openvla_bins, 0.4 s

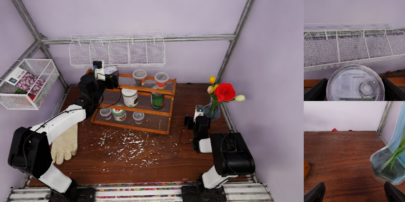R 258 87 928, 15 -49 86, 99 5 -14, 92. L -219 -149 814, 21 -73 65, 98 15 -14, 88. Camera 871, 0 -65 -76

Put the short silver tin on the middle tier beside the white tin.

128 128 128 128 128 128 255 128 129 128 128 128 127 209
